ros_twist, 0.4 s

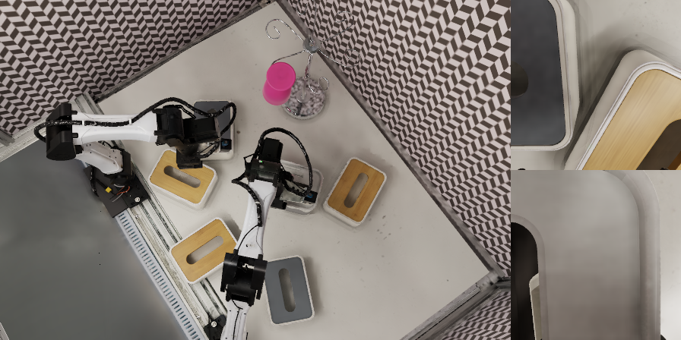R 356 -36 104, 26 -23 -94, -76 -64 -5, 50. L 215 200 123, 11 -6 -99, -55 -84 -1, 68. Camera 139 -219 1380, 15 22 -96, 83 -56 0

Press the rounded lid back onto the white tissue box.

right_twist: {linear: {x: 0.007, y: 0.008, z: -0.003}, angular: {x: -0.04, y: 0.02, z: 0.01}}
right_gripper: {position: 0.047}
left_twist: {linear: {x: 0.000, y: 0.000, z: 0.000}, angular: {x: 0.00, y: 0.00, z: 0.00}}
left_gripper: {position: 0.068}
